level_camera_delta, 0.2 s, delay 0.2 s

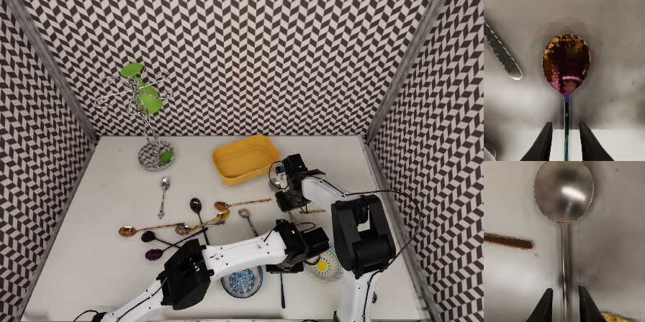R 154 864 497, -9 96 27, 94 -1 35, 27. L 115 871 293, -1 99 17, 100 1 1, 28. Camera 889, 0 78 62, 100 0 0

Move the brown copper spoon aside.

R500466491505500501501 L488451505504506493499
